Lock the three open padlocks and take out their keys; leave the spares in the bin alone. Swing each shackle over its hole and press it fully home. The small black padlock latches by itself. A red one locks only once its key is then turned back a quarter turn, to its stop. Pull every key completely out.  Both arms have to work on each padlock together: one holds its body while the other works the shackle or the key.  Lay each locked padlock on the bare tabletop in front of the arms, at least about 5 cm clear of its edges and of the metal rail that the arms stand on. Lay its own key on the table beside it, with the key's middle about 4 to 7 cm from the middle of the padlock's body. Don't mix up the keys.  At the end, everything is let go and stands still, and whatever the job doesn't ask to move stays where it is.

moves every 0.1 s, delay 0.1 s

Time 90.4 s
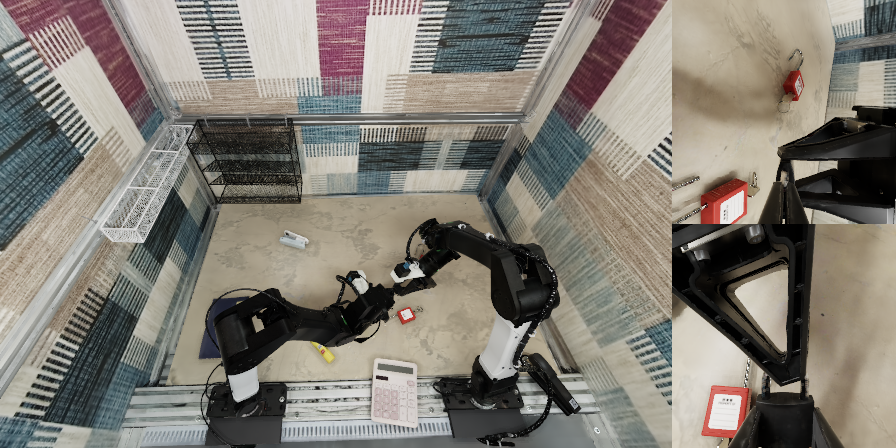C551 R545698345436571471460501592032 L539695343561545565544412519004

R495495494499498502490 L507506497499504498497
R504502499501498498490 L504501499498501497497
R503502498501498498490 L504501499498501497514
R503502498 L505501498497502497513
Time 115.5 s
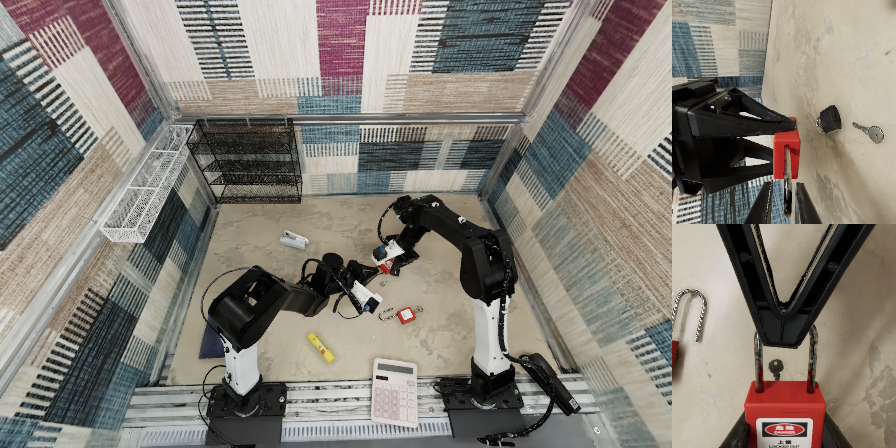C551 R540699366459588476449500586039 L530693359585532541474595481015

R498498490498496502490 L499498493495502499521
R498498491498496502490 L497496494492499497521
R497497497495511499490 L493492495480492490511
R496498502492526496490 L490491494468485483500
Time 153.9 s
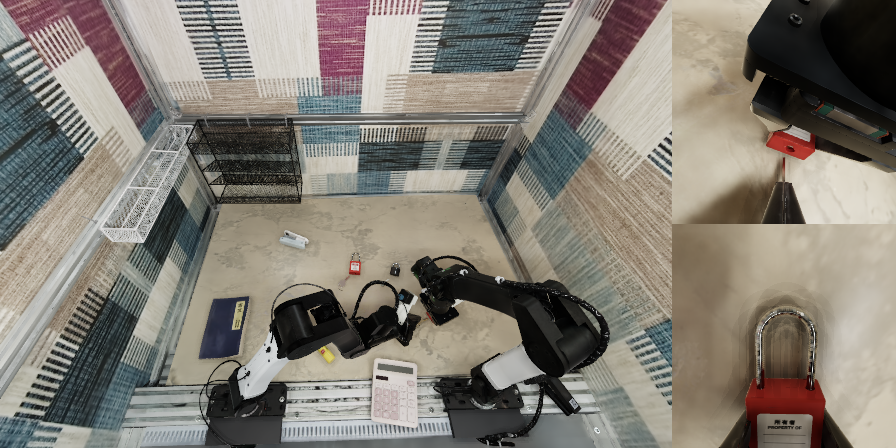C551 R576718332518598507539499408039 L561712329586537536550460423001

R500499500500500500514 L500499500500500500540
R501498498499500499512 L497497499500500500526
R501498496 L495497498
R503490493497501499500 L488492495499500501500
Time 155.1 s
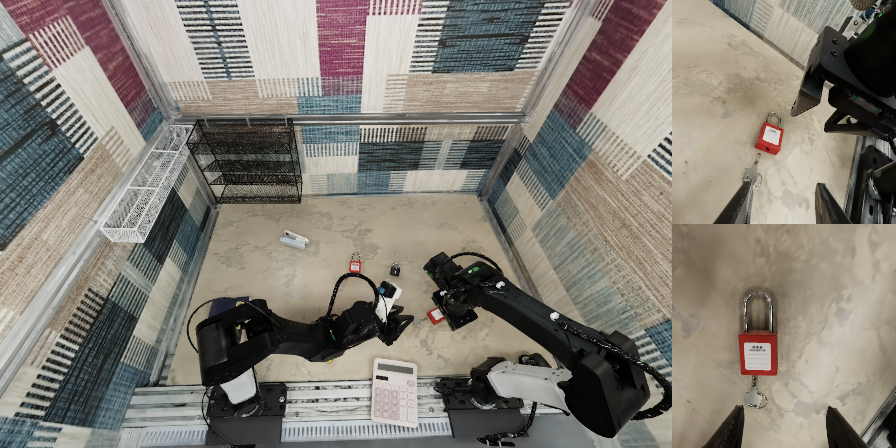C551 R579695322516598512539504408052 L545684322588530537547459422039

R514493464494501497500 L484516493497500508500
R509497478495501498500 L488517495497500507500
R506499487496501498500 L489513495498500505500
R504501492497501499500 L490511495498500504500
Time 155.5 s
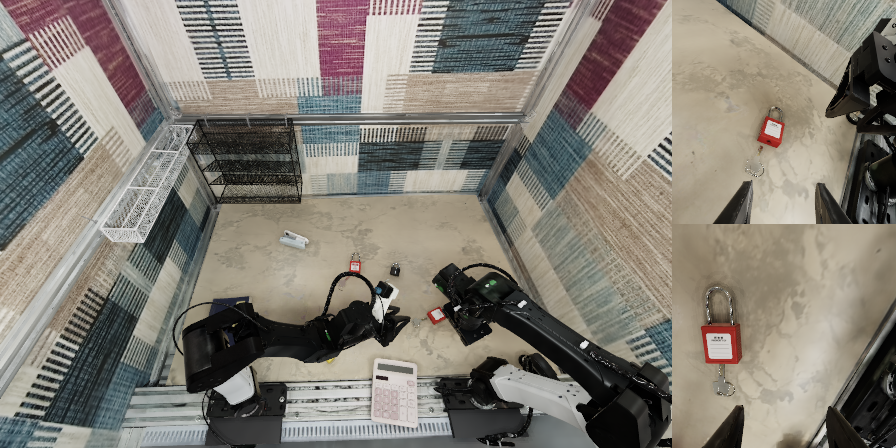C551 R582692313517598509539502408052 L543684321587533537548460422039

R502501495 L490510496498500504500
R502501495 L493506497499500503500
R502501496 L496500498
R501501496 L498499499
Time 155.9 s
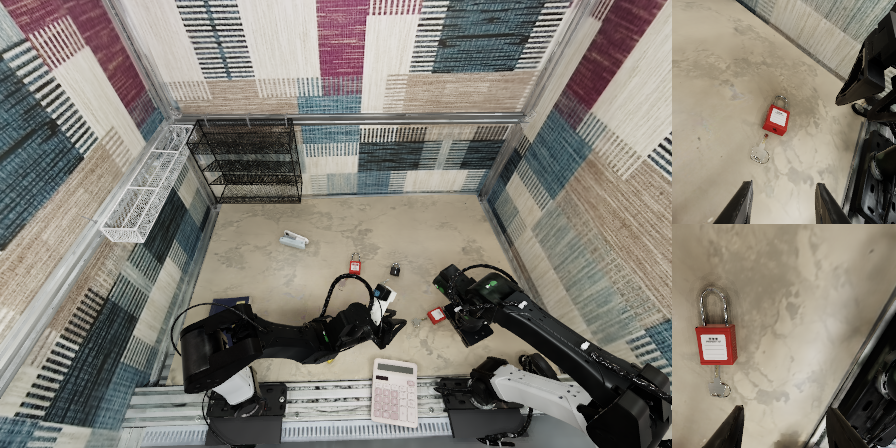C551 R582692312518598508538501408052 L541687320586537536549461423039

R501501497
hold
hold
hold
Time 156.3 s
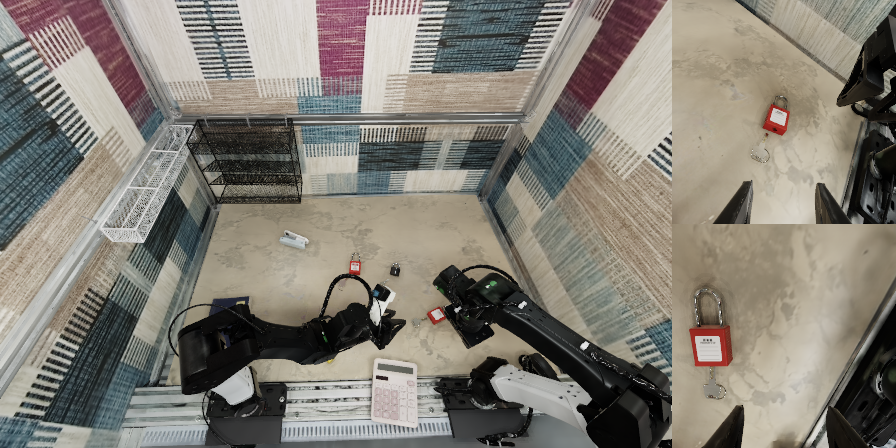C551 R583692311519598507538499408052 L540687320586537536550461423039

hold
hold
hold
hold
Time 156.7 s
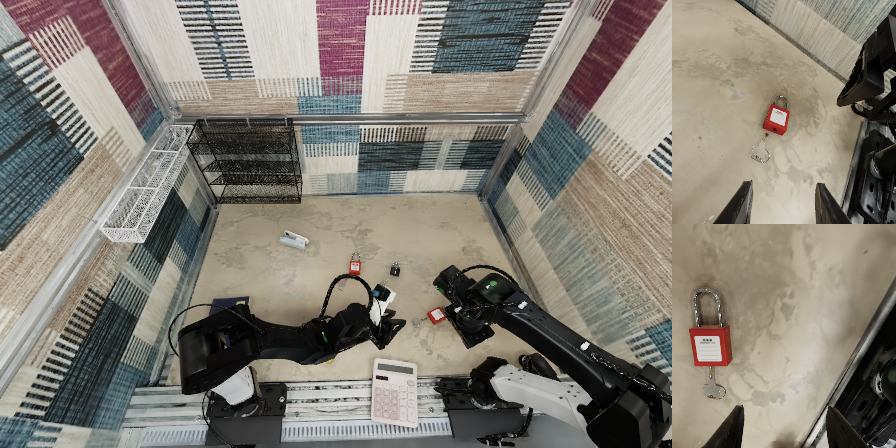C551 R583692311519598507538500408052 L540687320586537536550461423039

hold
hold
hold
hold
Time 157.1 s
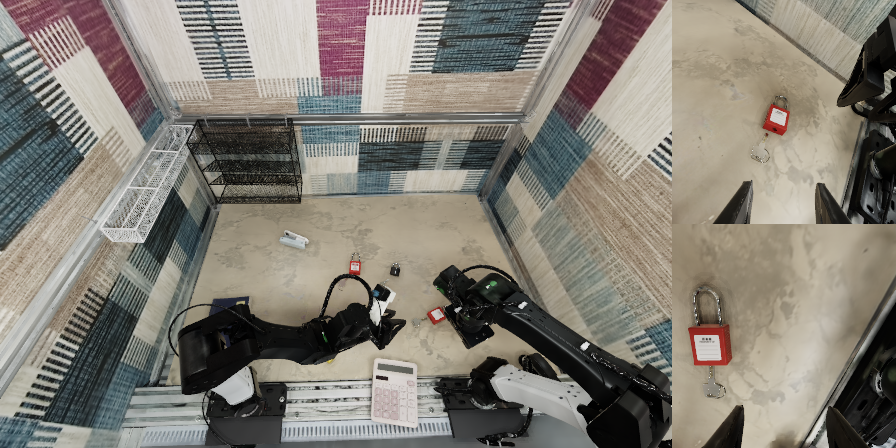C551 R582692311518598507538499408052 L540687320586537536550461423039

hold
hold
hold
hold
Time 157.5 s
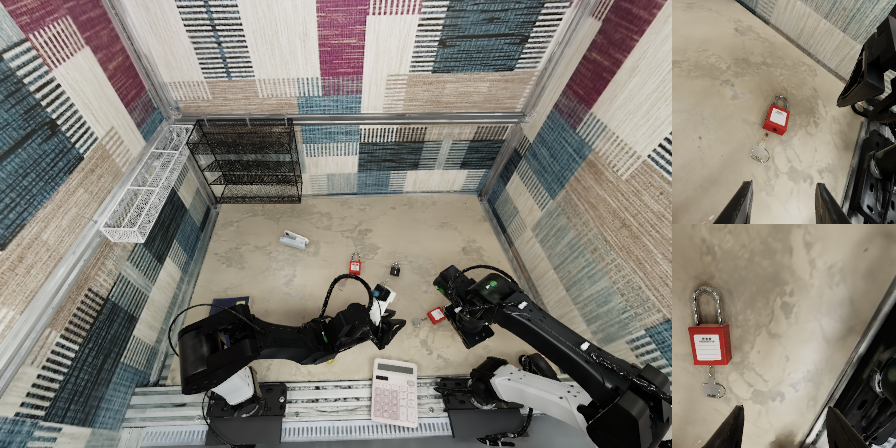C551 R582692311518598507538499408052 L540687320586537536550461423039

done
